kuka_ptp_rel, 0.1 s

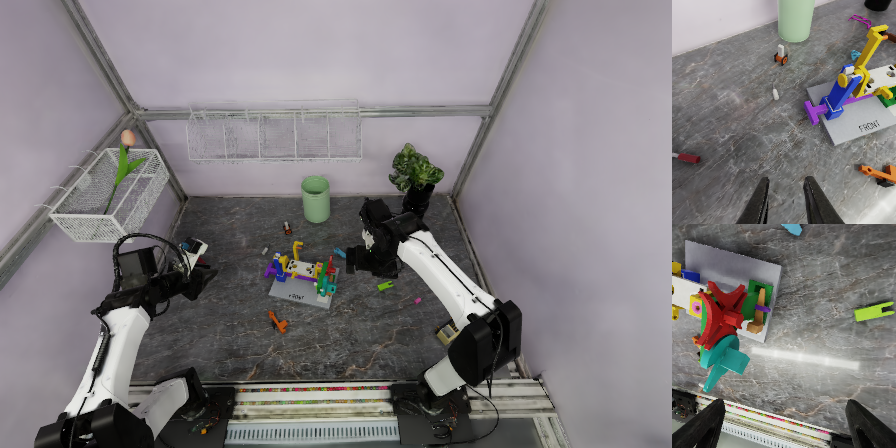R joints 26 88 85 -73 -10 27, 274 -139 192, 14 27 -95, 2 -96 -27, 90. L joints 17 57 44 -36 36 35, 287 284 186, 67 -43 -61, -54 -84 -1, 23. Camera -117 -55 878, 63 -1 -77, -2 -100 0

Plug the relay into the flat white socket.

R: PTP_REL {A1 -1.17, A2 -1.48, A3 -1.83, A4 0.16, A5 0.06, A6 2.97}
R: GRIP(90.4)
L: GRIP(23.8)
